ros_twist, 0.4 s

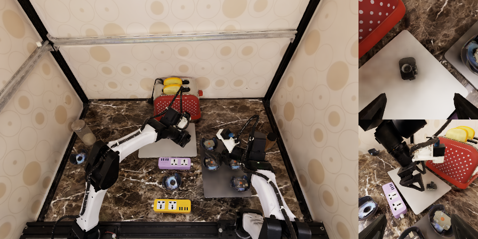R 294 -213 189, 59 74 -31, 78 -62 0, 86. L 418 -79 88, 38 -40 -83, -72 -70 2, 92. Camera -110 -72 903, 61 0 -79, -4 -100 -3

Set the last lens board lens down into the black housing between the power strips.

right_twist: {linear: {x: 0.000, y: 0.000, z: 0.000}, angular: {x: 0.00, y: 0.00, z: 0.00}}
right_gripper: {position: 0.087}
left_twist: {linear: {x: 0.025, y: -0.014, z: -0.012}, angular: {x: -0.04, y: -0.02, z: 0.06}}
left_gripper: {position: 0.093}
